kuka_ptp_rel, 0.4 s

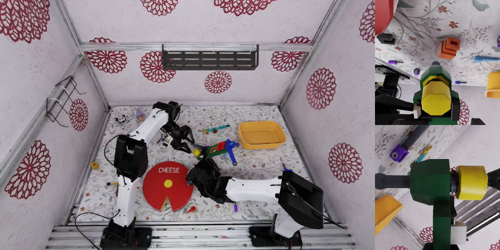R joints 64 96 49 4 63 -93, 295 -37 145, 95 -9 -29, 28 66 70, 12. L joints -22 127 115 -81 45 -97, 348 39 150, -28 -65 -71, 95 -30 -10, 54. Camera -129 61 885, 64 -1 -77, -1 -100 0

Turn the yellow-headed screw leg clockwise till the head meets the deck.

R: PTP_REL {A1 0.00, A2 0.00, A3 0.00, A4 0.07, A5 -0.22, A6 0.00}
R: GRIP(0.0)
L: PTP_REL {A1 -0.90, A2 -0.61, A3 -4.51, A4 4.80, A5 0.90, A6 -1.06}
L: GRIP(44.1)
